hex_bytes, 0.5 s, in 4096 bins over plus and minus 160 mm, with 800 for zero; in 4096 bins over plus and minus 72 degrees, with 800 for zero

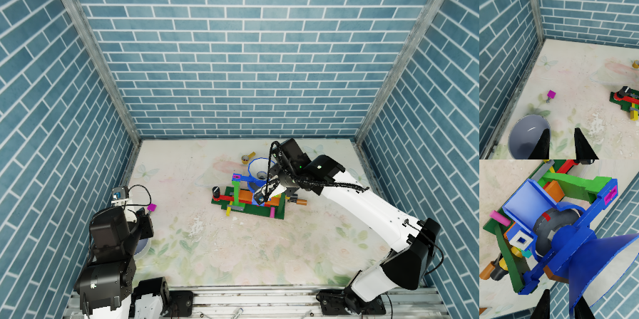R 123 646 452, -22 82 53, -60 -55 59, 23. L -283 609 310, -18 52 83, 98 -1 21, 26. Camera 903, 1 77 64, 100 -1 0

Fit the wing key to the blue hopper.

7F38067FD8027FB7FFC00800800800800800800BA9
